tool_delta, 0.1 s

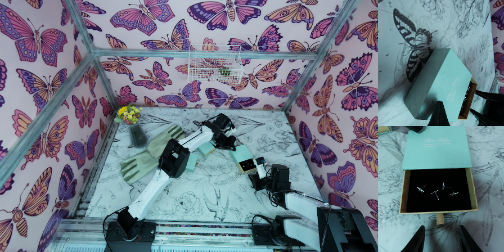R 339 841 373, -22 70 68, 96 1 29, 46. L 255 813 508, 71 69 -13, 59 -69 -42, 0. Camera 861, 1 77 64, 100 -1 0

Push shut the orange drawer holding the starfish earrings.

R507497502501504497499 L504490504502503500500
